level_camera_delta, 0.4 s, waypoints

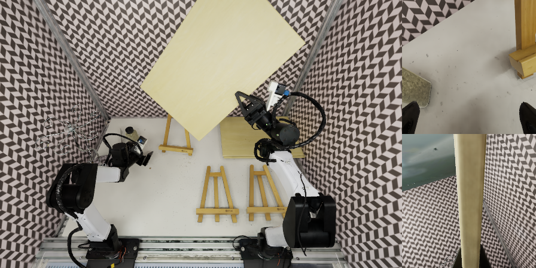R 119 380 469, -72 -52 45, 25 41 88, 9. L -311 799 556, 28 45 85, 84 31 -44, 90. Camera 881, -1 78 63, 100 1 0

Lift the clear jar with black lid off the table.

R447589588486485461491 L404494544496453464501
